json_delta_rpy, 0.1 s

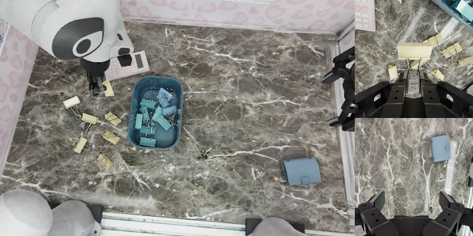R 335 -305 313, 1 1 -100, -100 -2 -1, 85. L 397 264 133, -29 30 -91, -85 -52 10, 15. Camera 147 -3 754, 28 2 -96, 8 -100 0

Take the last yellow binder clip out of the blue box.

{"left": {"position": {"x": 3.8, "y": 6.0, "z": -1.4}, "rotation": {"roll": 0.5, "pitch": -0.4, "yaw": -1.6}, "grip": 0.00}}
